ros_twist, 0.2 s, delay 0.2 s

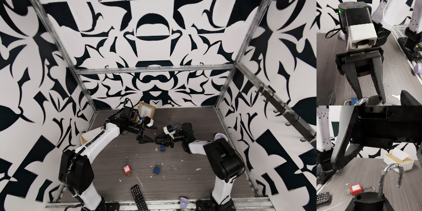R 303 -7 207, -15 99 0, 99 15 -2, 31. L 314 10 257, -15 -92 -37, -99 14 4, 83. Camera -62 -17 877, 70 0 -72, -2 -100 -2

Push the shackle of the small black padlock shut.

right_twist: {linear: {x: 0.000, y: 0.000, z: 0.000}, angular: {x: 0.00, y: 0.00, z: 0.00}}
right_gripper: {position: 0.000}
left_twist: {linear: {x: 0.000, y: 0.000, z: 0.000}, angular: {x: 0.00, y: 0.00, z: 0.00}}
left_gripper: {position: 0.084}
